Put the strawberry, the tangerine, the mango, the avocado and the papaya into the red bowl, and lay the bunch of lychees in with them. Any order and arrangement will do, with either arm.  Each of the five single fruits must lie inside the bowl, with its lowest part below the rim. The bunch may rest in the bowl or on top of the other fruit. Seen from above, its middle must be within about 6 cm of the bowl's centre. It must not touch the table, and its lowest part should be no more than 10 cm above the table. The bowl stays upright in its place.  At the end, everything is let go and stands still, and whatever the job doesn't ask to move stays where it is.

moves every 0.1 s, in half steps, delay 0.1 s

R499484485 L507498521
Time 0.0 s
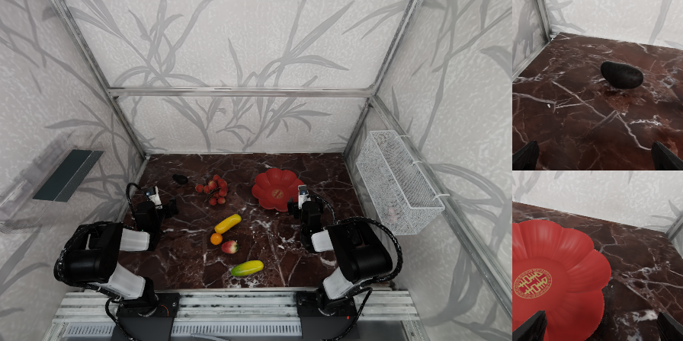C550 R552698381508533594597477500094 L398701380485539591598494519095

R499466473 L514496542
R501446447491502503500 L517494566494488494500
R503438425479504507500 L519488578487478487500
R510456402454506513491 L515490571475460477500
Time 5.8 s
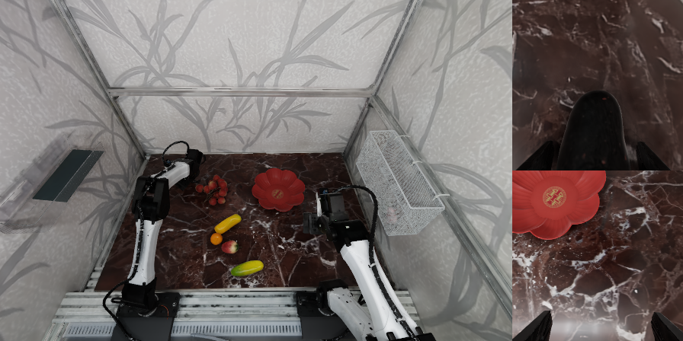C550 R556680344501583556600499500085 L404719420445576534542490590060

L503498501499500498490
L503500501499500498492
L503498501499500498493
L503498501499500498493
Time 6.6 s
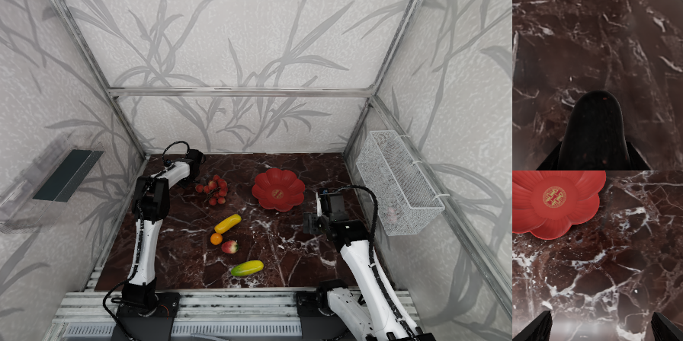C550 R556680344501583556600499500085 L404718419445577533543491590047

L585360476506536498500
L604352472505546496500
L622372468503550497500
L632398461499554498500
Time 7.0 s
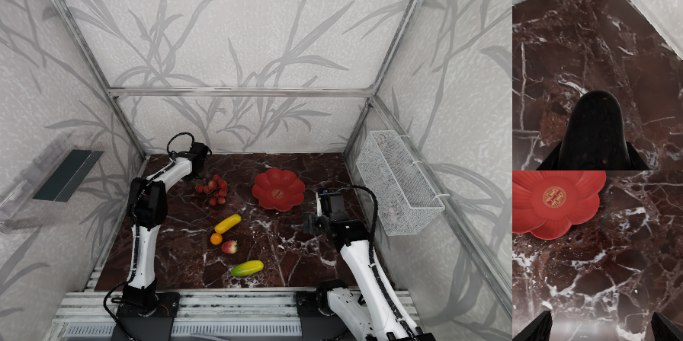C550 R556680344501583556600499500085 L418699416452576544558489581047

L642426459496554499500
L646440458496554499500
L649450461497554499500
L654448468501554496500
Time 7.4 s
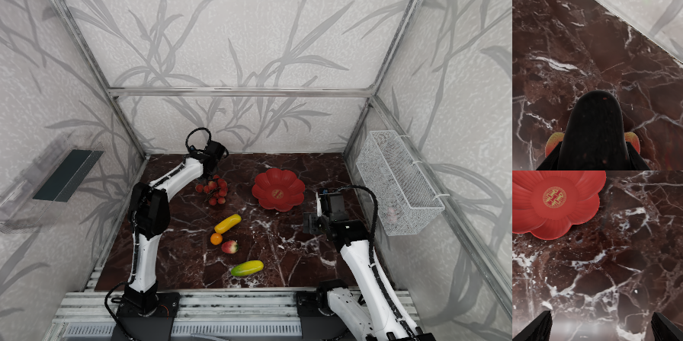C550 R556680344501583556600499500085 L441691410465577553578492562047

L658448475506554492500
L661454478508552491500
L661476478506552492500
L665494482504554494500
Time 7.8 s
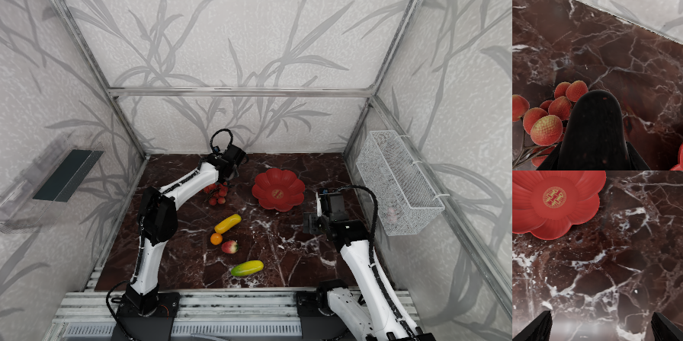C550 R556680344501583556600499500085 L466686404482578560592492538047

L663524484503554495500
L663544484501554496500
L661554485501554496500
L663552489504554492500
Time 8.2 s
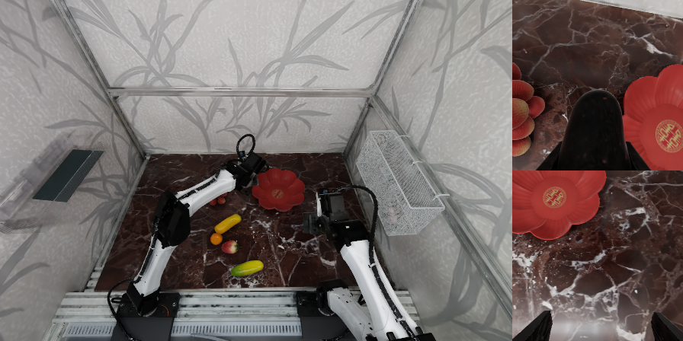C550 R556680344501583556600499500085 L491691399498578562599493512047

L653558492505554490500
L645564492505552490500
L619564497505544490500
L602560502506534487500
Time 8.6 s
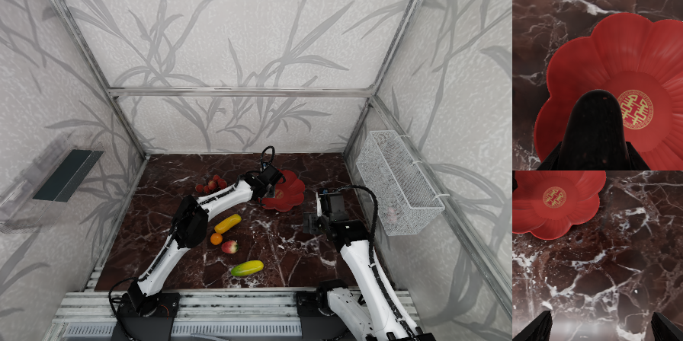C550 R556680344501583556600499500085 L512705395513580559599494486047

L573542505506522487500
L558526510508514487500
L544512513508508485500
L536508513508506485500
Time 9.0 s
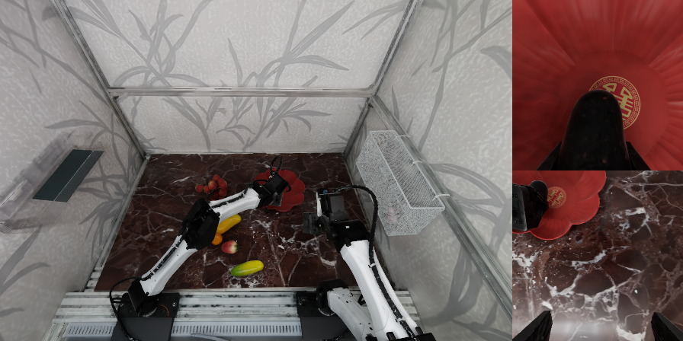C550 R556680344501583556600499500085 L520716393519581556597494476047

L530500513508504487500
L527498510507504489500
L521500508505504490500
L518502504504504492500
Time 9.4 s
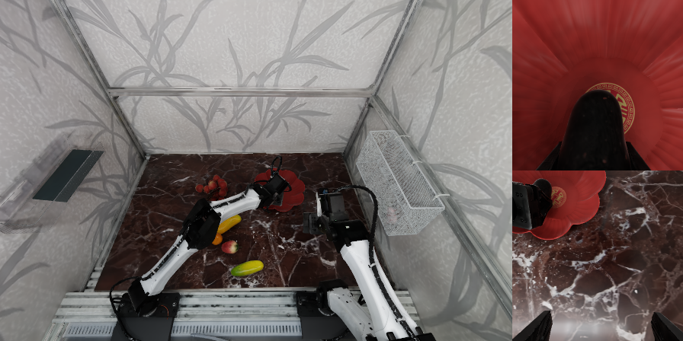C550 R556680344501583556600499500085 L522716395521579558597492476047

L518502504504504492514
L516502503502504493513
L513504502501504496508
L508506499
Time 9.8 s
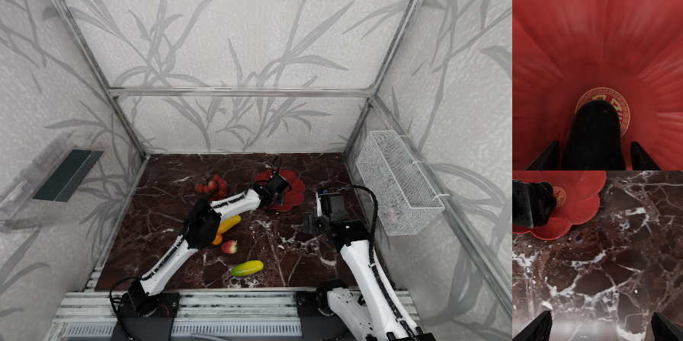C550 R556680344501583556600499500085 L523716395523577559596490475060

L504506499
hold
L502496499
L502496499
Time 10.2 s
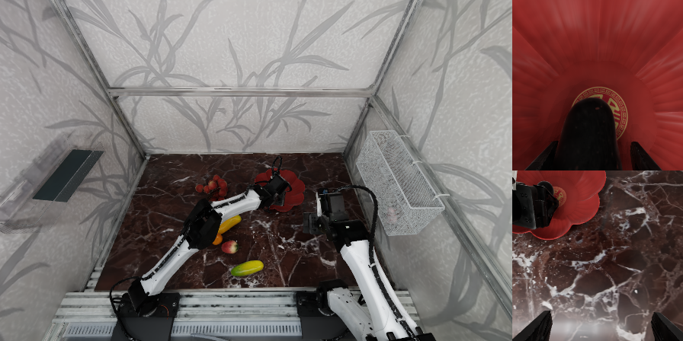C550 R556680344501583556600499500085 L524717395524577558596489474060

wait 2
L500496500
L499496503
hold
L500496500
hold
L499496503
L501496502
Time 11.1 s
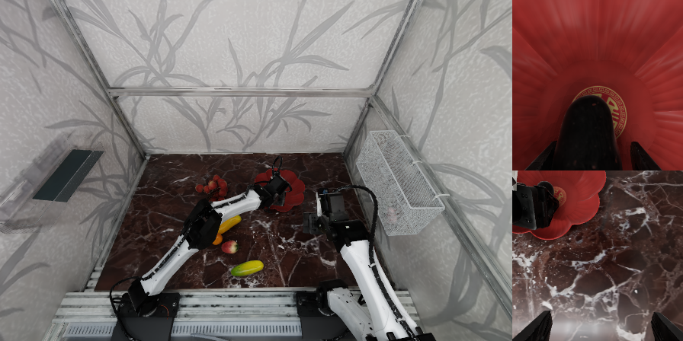C550 R556680344501583556600499500085 L524717395525578558596489474060

hold
hold
hold
L498504501
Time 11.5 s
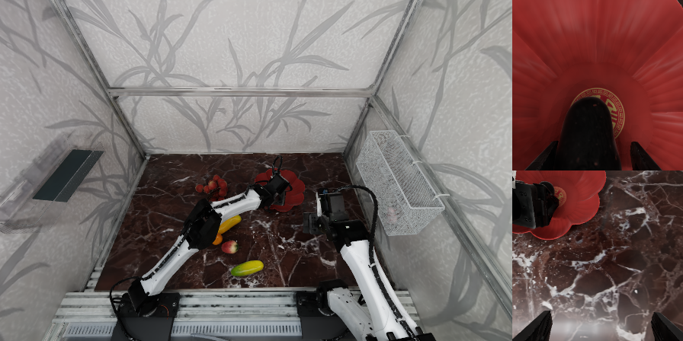C550 R556680344501583556600499500085 L524716395525577558596489474060

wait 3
R480508490 L493482492
R461516479 L488460483
R438526466497484497500 L468432468
R436540458491474490500 L450396456502496499500
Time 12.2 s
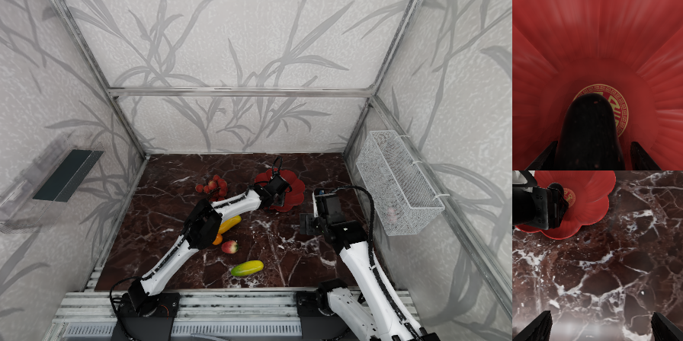C550 R551679343497582557600500504085 L523718394523579557596491474060

R439548455484458484500 L423362445503492497525
R440550452482448478500 L408346444506490494525
R441552450481438475500 L383366439507486496512
R438556445478428471500 L368394438506486498500
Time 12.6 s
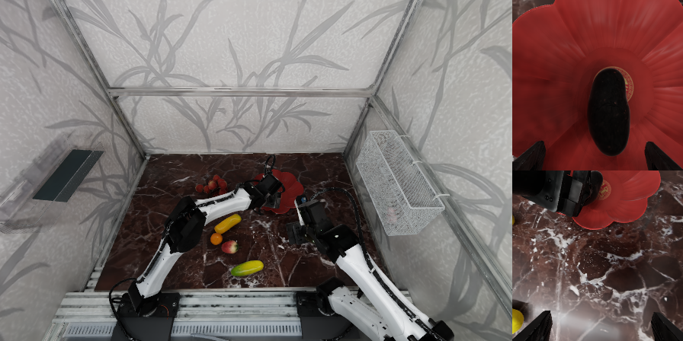C550 R538682338487583554596497528085 L511704384521580556596492475084

R438558445477424470500 L356424440504484501500
R436556441478422471500 L348436447504482501500
R434552442480420473500 L345442452504482501500
R435546443480418473500 L347444449506484500500
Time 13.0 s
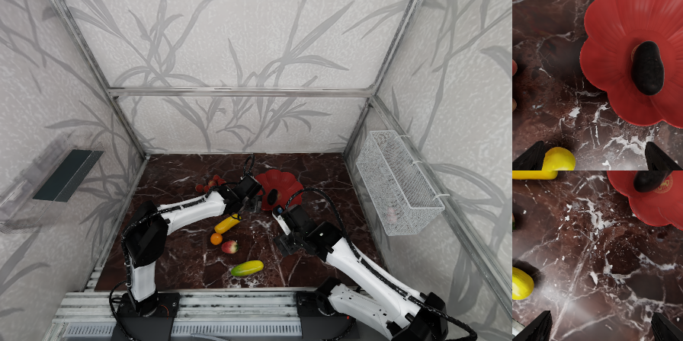C550 R527689331480589540578489562085 L489694373516582555598494480084

R431540445482418477500 L345454446504484501500
R430534447482418478500 L342464442503486503500
R428532448482418478500 L341474441502488506500
R430534447484416478500 L340480437499490509500
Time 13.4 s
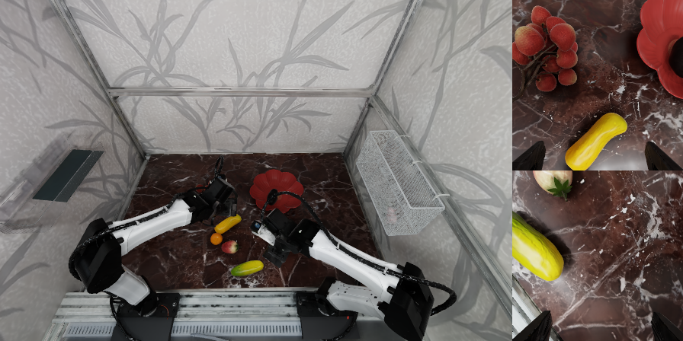C550 R515694324478595523545489589085 L465687364512581558599494488084

R433534449485418480500 L343488434496492508500
R438534447483420480500 L347492430496494508500
R448530452484428482500 L352500429494496508500
R457526453484436482500 L358504427492498509500
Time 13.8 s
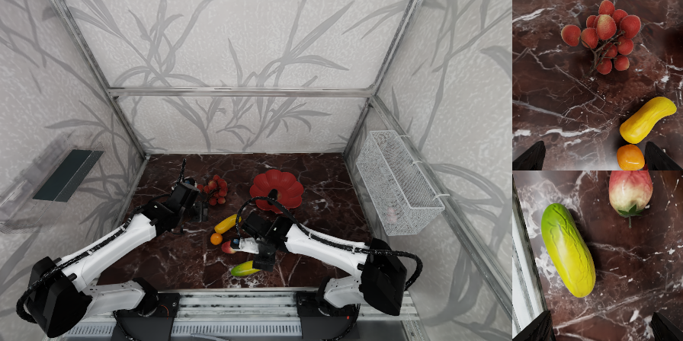C550 R502699319480598509506492599085 L439682356505580560600496497084

R475524458486448484500 L379510434492502507500
R491520461488460483500 L398514439490504508500
R508518466489474485500 L431518451489508506500
R518516471489484485500 L453518459491510505500
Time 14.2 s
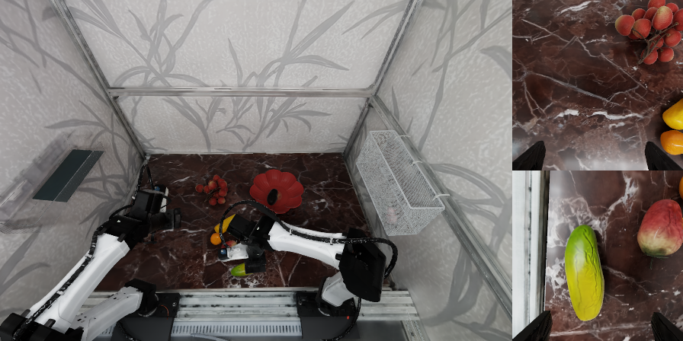C550 R494700316482598503482494598085 L418681348499581559600499504084

R523514474489490487500 L480518471492510503500
R523514475489492487500 L495516478494510500500
R523514475489494487500 L504512486496508499500
R523514475489494487500 L503512489
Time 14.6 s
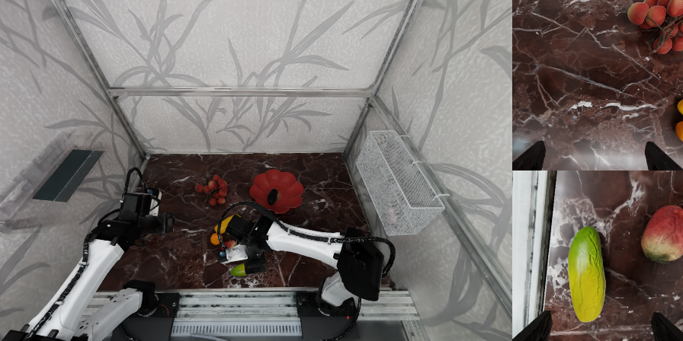C550 R494701316483598501478495597085 L413681345498582557600501501084

R520512479492496488500 L501510489
R514508485493498492500 L501510491
R510504491496498495500 L499508492
R505504496 L498504494
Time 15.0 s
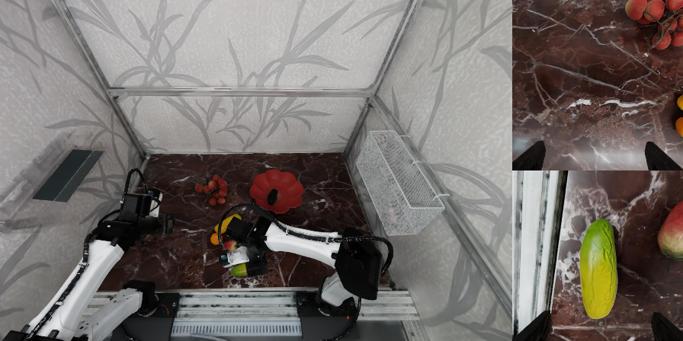C550 R496702313487599497476500597085 L413682344499583556600501500084

hold
hold
hold
hold
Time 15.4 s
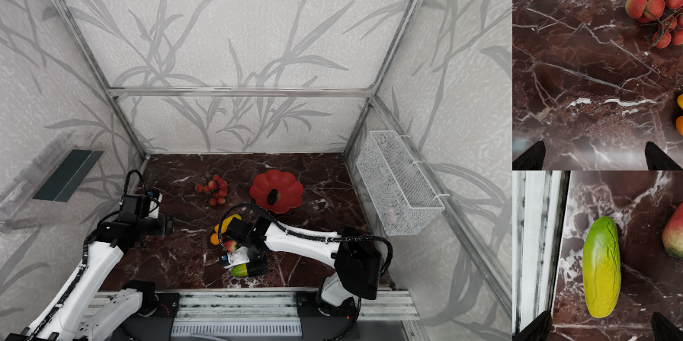C550 R496702313488599497476500597085 L413683344500583556600501500084

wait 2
R496524501
R492546501
R489568499500502500500
R485576501
R482562504504504505500
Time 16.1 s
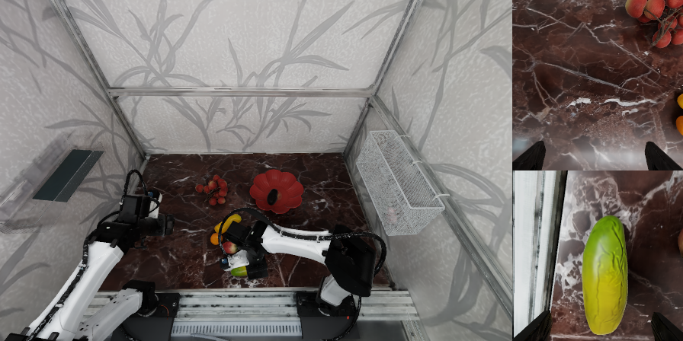C550 R497709312491599495475502597085 L413683344500583556600501500084

R479548507504504507500
R481534506504504507500
R484530508504504507500
R491520505504504505500
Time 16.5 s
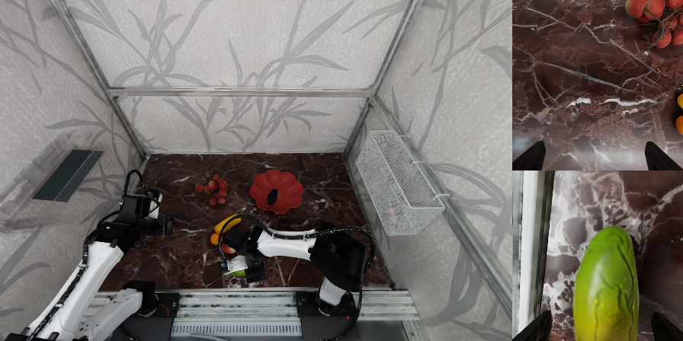C550 R495717312490599496475502597085 L413683344500583556600501500084

R495512504503504503500
R495504504
R499504503
R501504502
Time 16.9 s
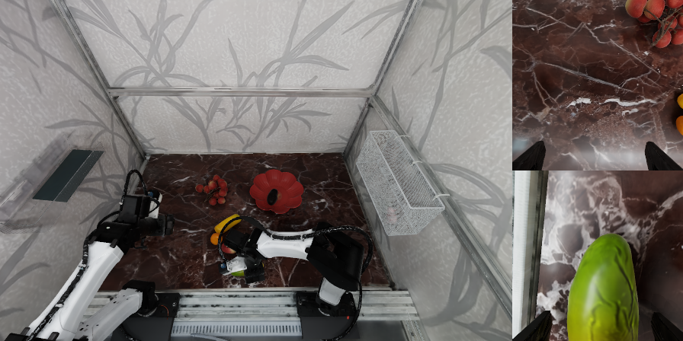C550 R494719312488599496475500597085 L413683344500583556600501500084

R501504502
R503504501
R503504501
R503502501
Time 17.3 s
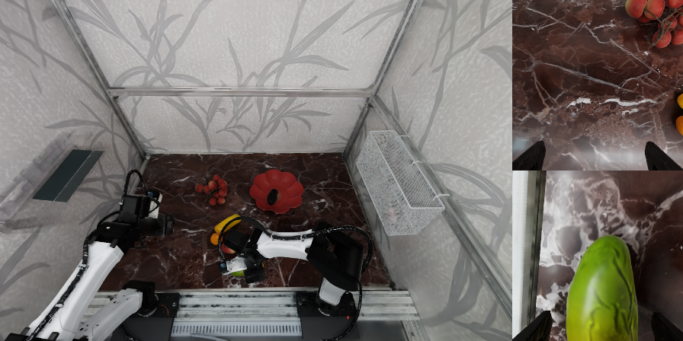C550 R494719312488599497476500597085 L413683344500583556600501500084

hold
hold
hold
R501500502500500500460
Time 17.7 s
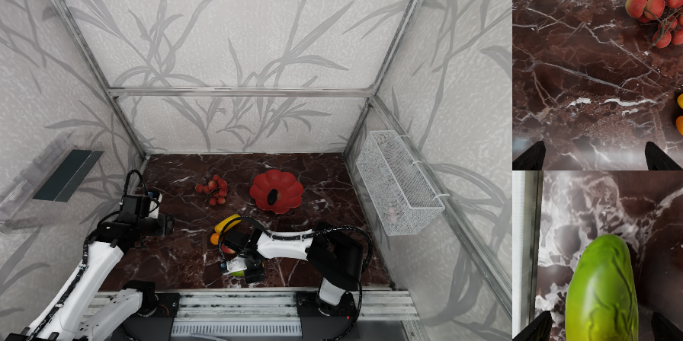C550 R494719312488599497476500597085 L413683344500583556600501500084

R501502502500500500460
R500502500500500500472
R500502500500500500491
R500502500500500500492
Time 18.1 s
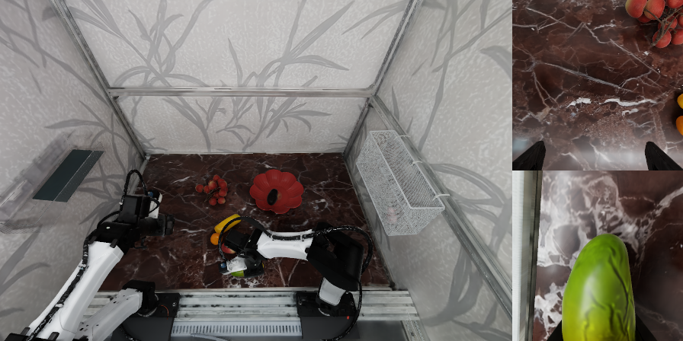C550 R494719312488599497477500597045 L413683344500583556600501500084

R500502500500500500493
R500500500500500500493
R504476507500502500506
R509452514
R520424542502512499500
R528396571504522501500
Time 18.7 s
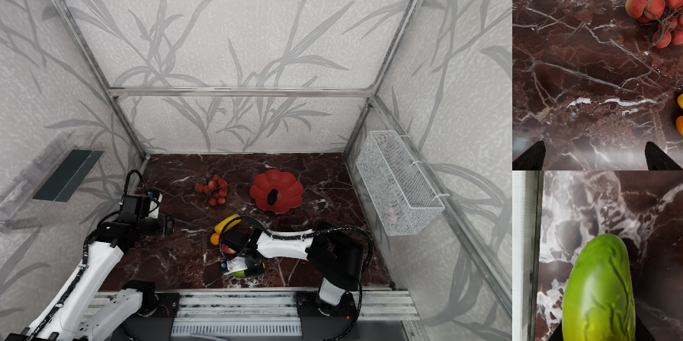C550 R495718313490599497478501597044 L413683344500583556600501500084

R541388606507532502500
R557396622508536499500
R570414631507536496500
R573424632506536494500
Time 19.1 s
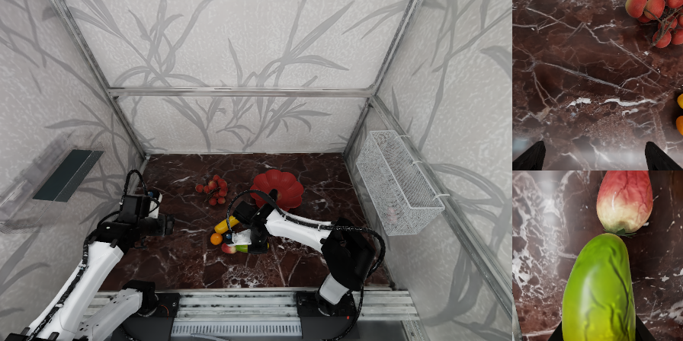C550 R500704331487599503498497600044 L413683344500583556600501500084

R570438635506534494500
R568450638504534492500
R569460639504534492500
R568462642504536494500
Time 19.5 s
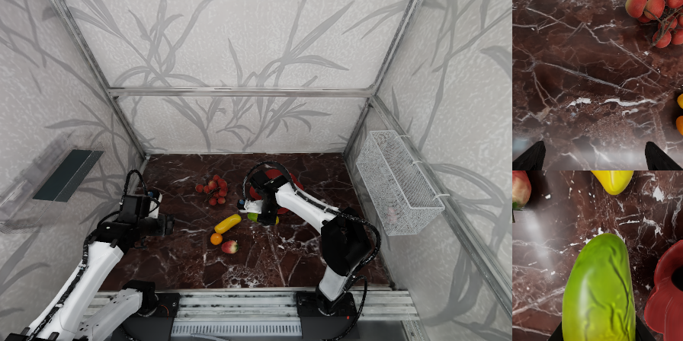C550 R510695356490599510521492597044 L413683344500583556600501500084

R568470644505536496500
R568476644507538496500
R568490644507540496500
R568502642505542496500
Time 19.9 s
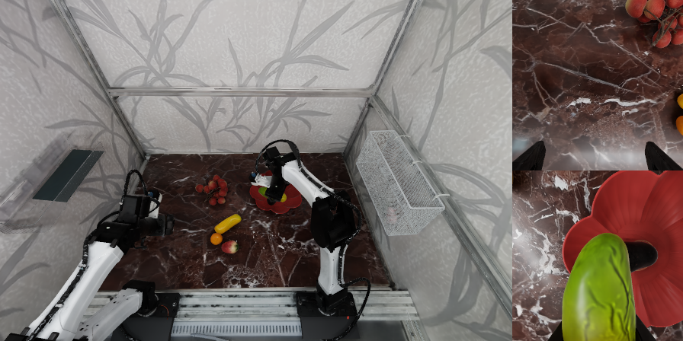C550 R520692382494599515541488590044 L413683344500583556600501500084

R562524631505542496500
R561542621505542496500
R548560587503536497500
R536566566504528499500
